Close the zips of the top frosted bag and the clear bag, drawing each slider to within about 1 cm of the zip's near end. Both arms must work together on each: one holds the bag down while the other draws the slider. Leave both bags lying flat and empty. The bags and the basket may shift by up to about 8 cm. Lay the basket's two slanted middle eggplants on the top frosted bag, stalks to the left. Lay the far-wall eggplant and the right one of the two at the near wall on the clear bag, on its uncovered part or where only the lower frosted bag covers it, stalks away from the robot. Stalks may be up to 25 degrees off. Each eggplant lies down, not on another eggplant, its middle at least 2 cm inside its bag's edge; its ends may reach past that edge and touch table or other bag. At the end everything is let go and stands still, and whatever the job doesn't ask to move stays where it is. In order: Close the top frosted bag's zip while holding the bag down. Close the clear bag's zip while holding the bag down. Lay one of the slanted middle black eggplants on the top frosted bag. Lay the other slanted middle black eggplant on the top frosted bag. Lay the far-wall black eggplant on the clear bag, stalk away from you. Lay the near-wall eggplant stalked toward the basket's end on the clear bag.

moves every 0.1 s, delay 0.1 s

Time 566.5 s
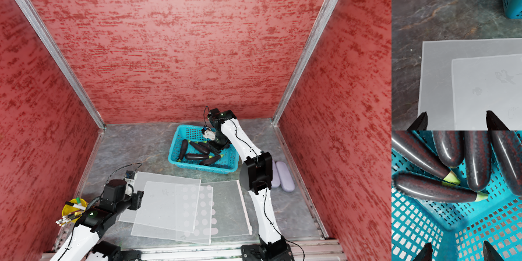C550 R526697377503600501567497574047 L421694323505577563600499494056

R486513550520499506500 L459457517518497499500
R487504549521501506500 L477452521521503500500
R486497549522502506500 L487449526523505502500
R486493548522502506500 L497446529525508503500
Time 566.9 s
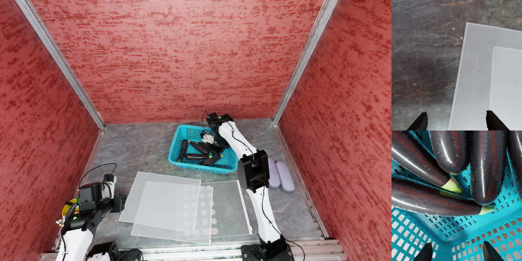C550 R525701378503600501565497576047 L410696319502581559600496503056

R487493546521503506500 L502446531526508504500
R487492545520503506500 L503446531527507504500
R487491545520503506500 L503446532526506505500
R487491543520503506500 L502446532526505505500
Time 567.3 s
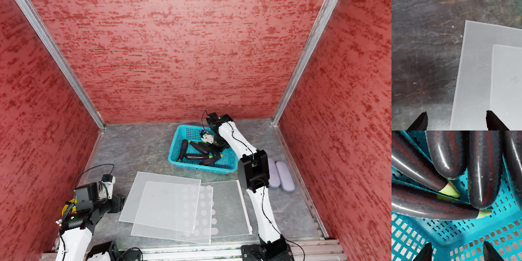C550 R525701380502600505565495575047 L410695320504580559600495501056

R488491540518503506500 L501447532526505505500
R489493535516502505500 L500452530524504504500
R490493529513501505500 L500462525521504504500
R492496523510501504500 L500473521516502503500
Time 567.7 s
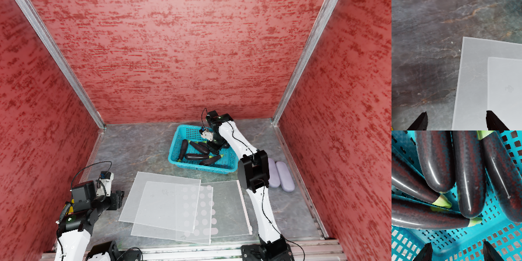C550 R523700385500599513567491574047 L411687324504572569600497497056

R494498517508500503500 L499481516511501502500
R495499512506500502500 L498486513508500502500
R497501507503500501500 L497490510506500501500
R499502502 L497493507505499501500
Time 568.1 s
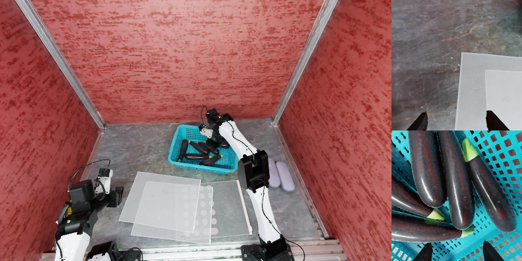C550 R522699389497598519568488573047 L411683327504566575600500495056

R500502499 L498496504
R501503498 L499499502
R501502498
R501503498 L499502499
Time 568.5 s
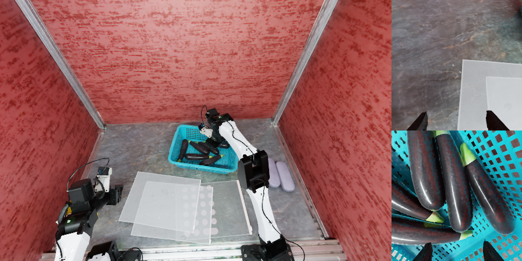C550 R522699389497598519568488573047 L410682328503564576600500495056

R500502498 L499503498
R501502498 L499503498
R501502498 L499503498
L499504498
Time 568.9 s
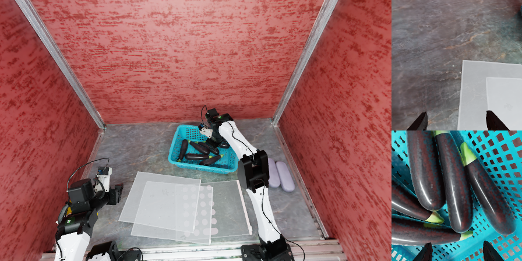C550 R522699389497598519568488573047 L410682328503564576600500495056

L499504498
L499504498
L500504498
L500504498
R500504501500499502500 L500504498
R501508503500499503500 L500504498
R501518505500498505500 L500503499
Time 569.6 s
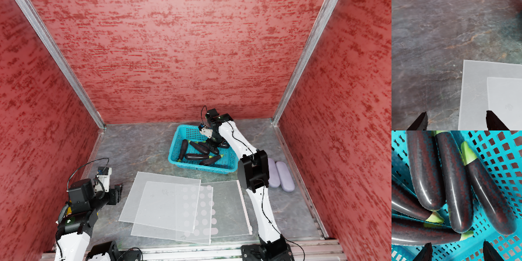C550 R522701388498598517568489573047 L410682328503565576600500496056

R501524510501498508500 L501502499
R502527512502498507500
R501525513503499506500
R498523513503498504500
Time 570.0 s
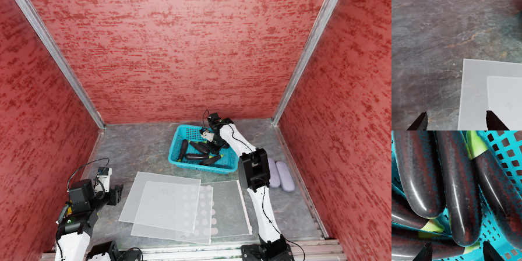C550 R523709389494599515568493573047 L410682328503565576600500496056

R496521511503498503500
R497518509503498503500
R498516506502498503500
R498511505502498502500
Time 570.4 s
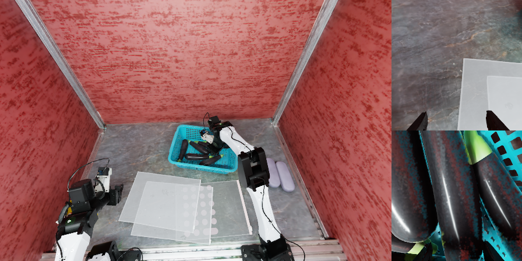C550 R523715391493598517568492573047 L410682327503565576600500496056

R498507503501498502500
R498504503
R498501503
R498501502
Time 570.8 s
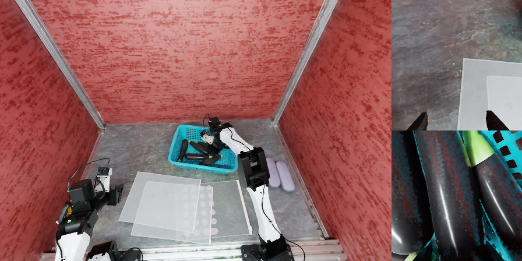C550 R523716391493598517568492573047 L410682327503565576600500496056

R498501502
R499502502
hold
hold
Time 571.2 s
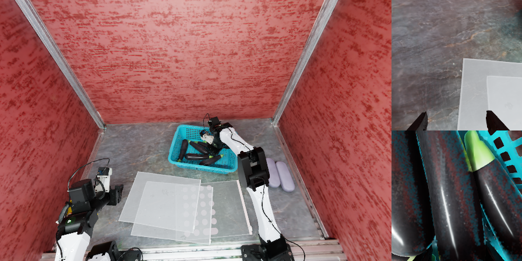C550 R522716391491598518567493574047 L410682327503565576600500496056

hold
hold
hold
hold
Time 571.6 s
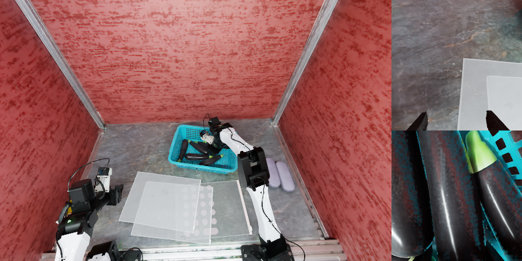C550 R522717392491598518567493574047 L410682327503565576600500496056

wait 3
R500500499500500500460
R500500499500500500460
R500499499500500500463
R500498499500500500464
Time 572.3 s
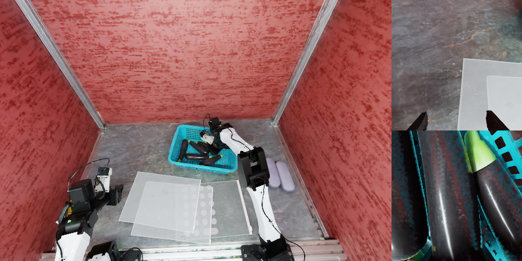C550 R522717392491598518567493574036 L410682327503565576600500496056

R500498499500500500465
R500498500500500500465
R500492501501500500490
R500486501502500501490
R499471504505500502490
R498456506508500503490
R497435506509499503490
R497416506509498503490
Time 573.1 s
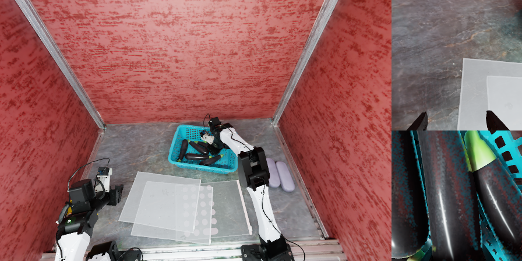C550 R522715391491598518567493574036 L410682327503565576600500496056

R494408502509496503490
R492411494507495502490
R482429468502490501490
R471443449499486499490
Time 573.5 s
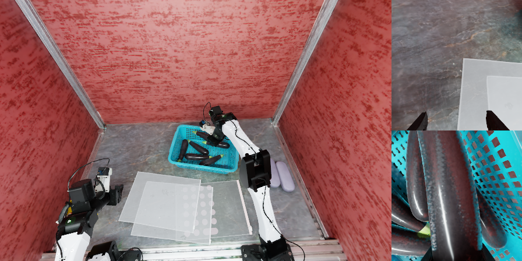C550 R521693393488596524565489575036 L410682327503565576600500496056

R457457432498482499490
R446464424499479500490
R444473424500479500490
R446478429502480501490
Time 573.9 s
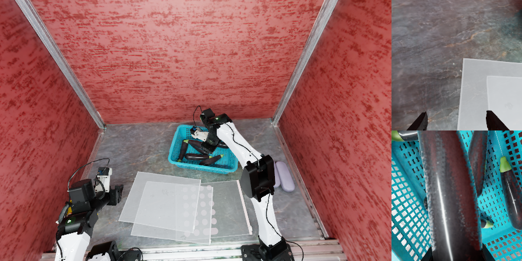C550 R508687369488598514548493587036 L410682327503565576600500496056

R448484434503481502490
R448488436503482502490
R451498442504484503490
R454507448504486504490
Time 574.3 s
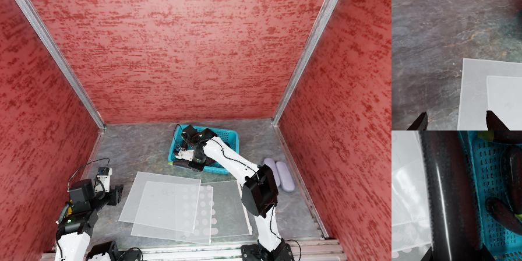C550 R493688345487599508527495596036 L410682327503565576600500496056

R468521464504491504490
R476529481505495505490
R483536497506499506490
R486538506507501507490
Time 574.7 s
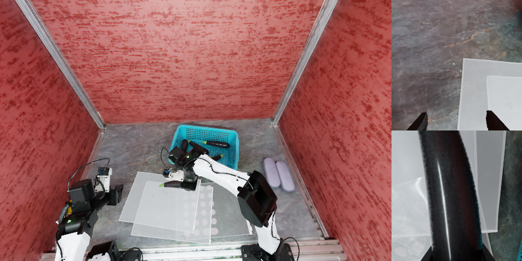C550 R488704332489599504517497599036 L410682327503565576600500496056

R485529510507501508490
R485523511507501507490
R485516510506501506490
R487513507504501505490
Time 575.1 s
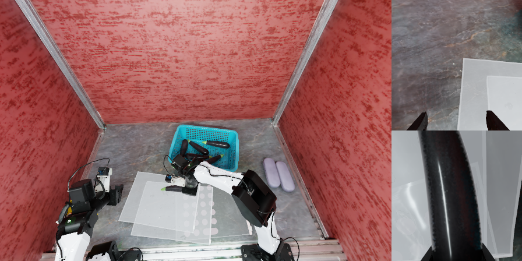C550 R487712333486599508517495598036 L410682327503565576600500496056

R490507505503501503490
R492502504503501503490
R493499503502501502490
R494499502
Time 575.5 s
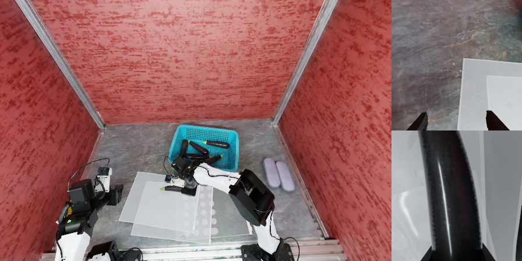C550 R486714334484598509518494598036 L410682327503565576600500496056

R494498501
R494498501
R495498501
R495498501
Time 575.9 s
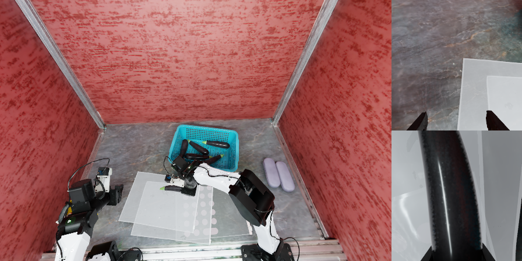C550 R486714334484598509519494598036 L410682327503565576600500496056

R497498501
R498499501
R498498502
R499498502
R499498502
R499498502
R499498501
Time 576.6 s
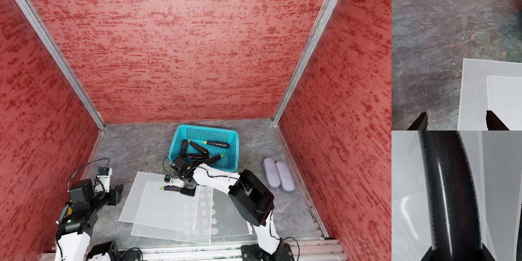C550 R485714334483598510519493598036 L410682327503565576600500496056

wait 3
R500503500
R500505500
R500505500500500500521
R500505500500500500521
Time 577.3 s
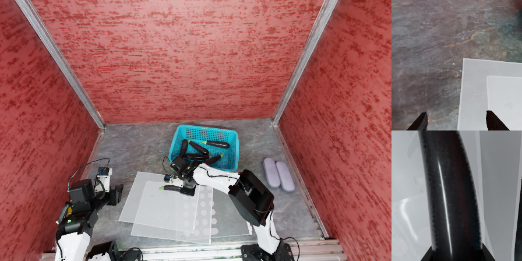C550 R485714335483598510519493598036 L410682327503565576600500496056

R501504499500500500519
R502504498
R502504498
R503504497
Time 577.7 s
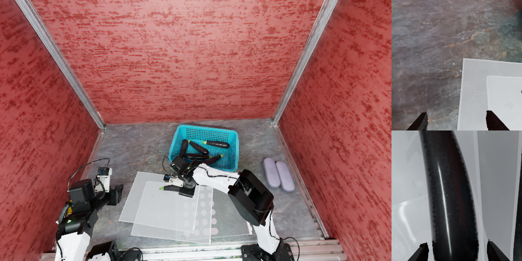C550 R484714335482598511519492598055 L410682327503565576600500496056

R504498496
R504492496
R504475495
R504457494499502500500
R505435500500504502500
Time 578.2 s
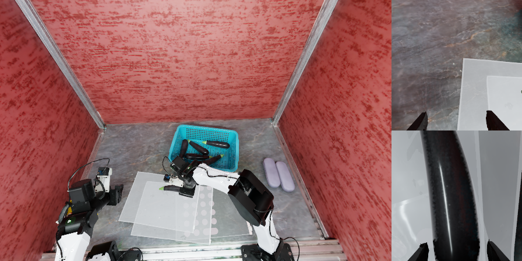C550 R485713334484598509519494598055 L410682327503565576600500496056

R507418506501506504500
R514421521501509505500
R523434532500512504500
R535460548498516504500
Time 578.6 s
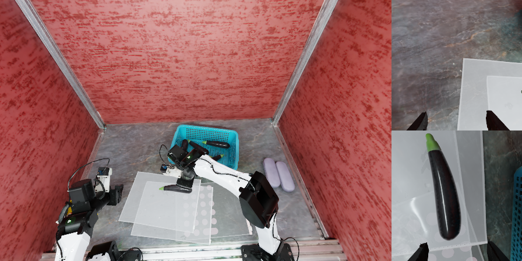C550 R484691341478596515525491596055 L410682327503565576600500496056

R539479557496517504500
R536496564494517504500
R532504567494516504500
R529504567495516506500
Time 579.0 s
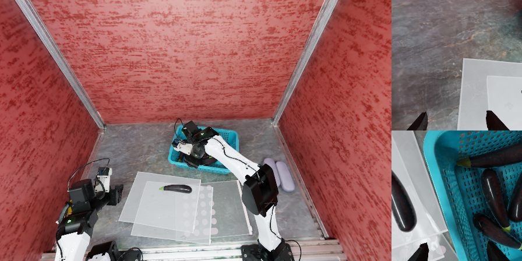C550 R494686365478596519545493589055 L410682327503565576600500496056

R528500566496516507500
R525505560499515508500
R523514554500514509500
R517529534497510506500
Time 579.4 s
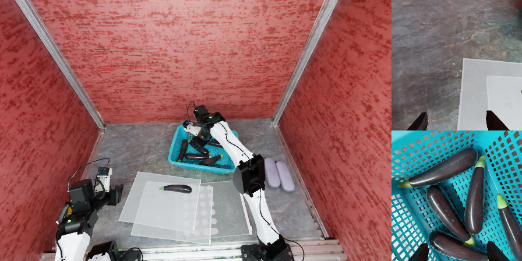C550 R502689388475594524560496580055 L410682327503565576600500496056

R508535526497507505500
R500529515497503503500
R497520510498502503500
R497507508500501503500
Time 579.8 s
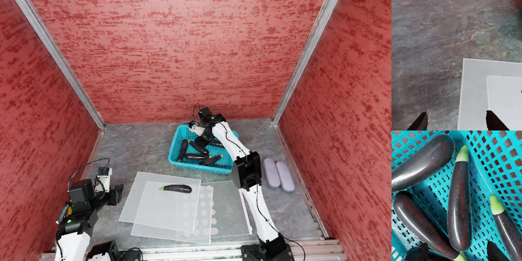C550 R504701393476595520564500577055 L410682327503565576600500496056

R498498506501501504500
R498493506502501504500
R499493505502501503500
R499493504501500503500
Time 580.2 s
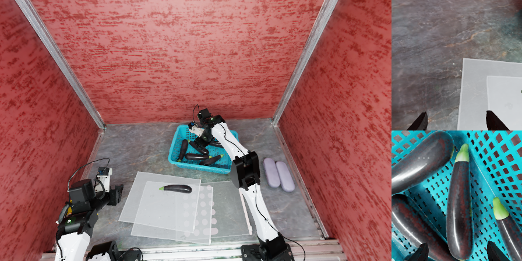C550 R503702393476595520564500577055 L410682327503565576600500496056

R500494504501500503500
R500494503
R502499501
R503501501
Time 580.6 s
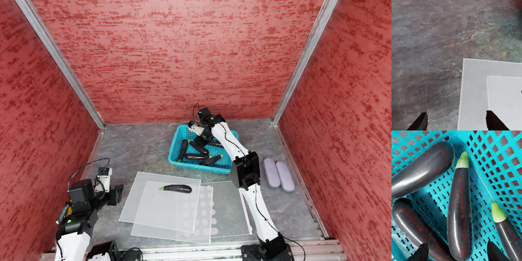C550 R502700394473594521564501577055 L410682327503565576600500496056

R502500501
R501501500
hold
R500502498
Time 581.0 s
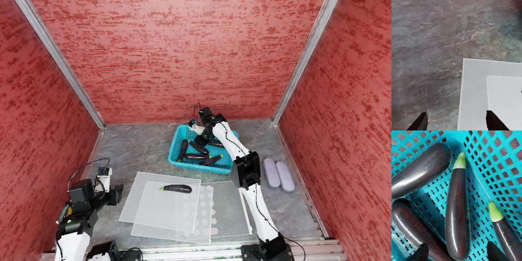C550 R503700395473594521564501576055 L410682327503565576600500496056

R500502498
R500502498
R500502498
R500502498
R499508498499501500500
R499513498
R497522499498502500500
R494522502500502502500
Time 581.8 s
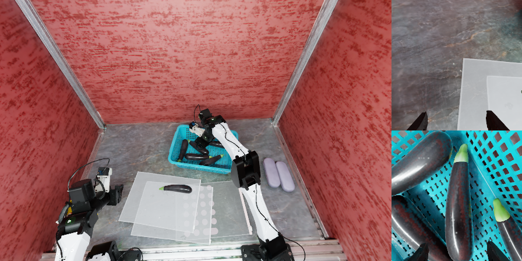C550 R504706393475595517565504576055 L410682327503565576600500496056

R492520506503502502500
R493523505502502502500
R493516506504501502500
R492512508505501502500
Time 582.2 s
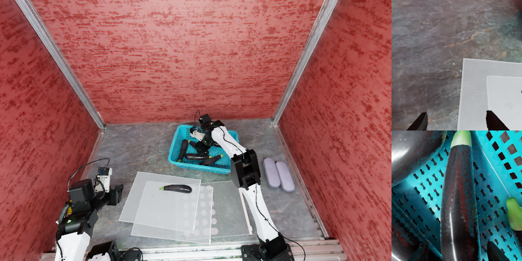C550 R504714393475595517567505574055 L410682327503565576600500496056

R492511506504500502500
R492508505503500502500
R493506503
R494504502
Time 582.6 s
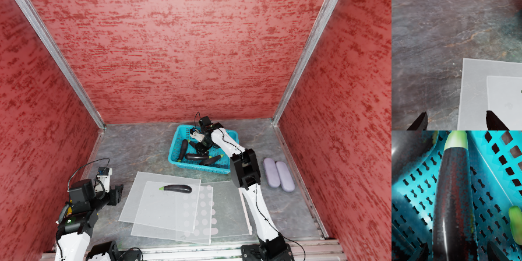C550 R503716395474595519567504574055 L410682327503565576600500496056

R494504500
R495505499
R495505499
R495505499
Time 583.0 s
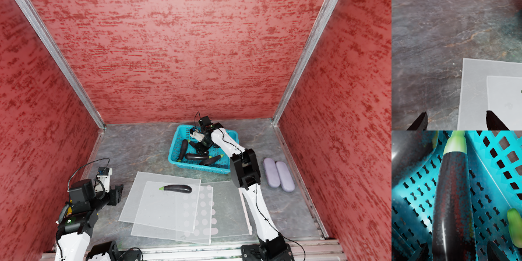C550 R503716395473594520567503574055 L410682327503565576600500496056

R496504499
R496503499
R498502499
R499502499
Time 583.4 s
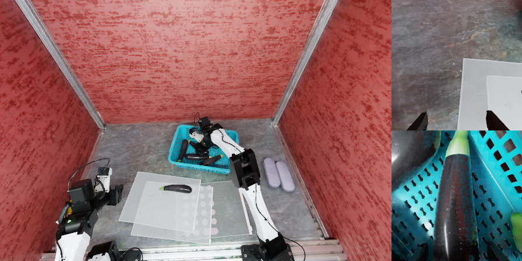C550 R502717395473594520567504574055 L410682327503565576600500496056

hold
hold
hold
R500500499500500499460
